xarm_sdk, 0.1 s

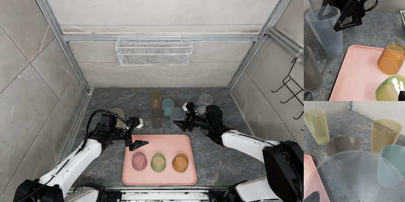R 365 -88 169, 52 79 -33, 83 -56 -4, 81. L 253 102 193, 19 -90 -38, -98 -21 0, 92. Camera -46 64 800, 64 0 -77, 0 -100 0
right.set_servo_cartesian([365.0, -87.6, 168.8, -173.6, -70.6, 50.0])
right.set_gripper_position(748)
left.set_servo_cartesian([253.2, 101.9, 192.7, 179.4, -67.5, -77.4])
left.set_gripper_position(846)

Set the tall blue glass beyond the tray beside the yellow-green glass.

right.set_servo_cartesian([327.0, -53.0, 191.1, -175.2, -72.5, 67.6])
right.set_gripper_position(364)
left.set_gripper_position(849)
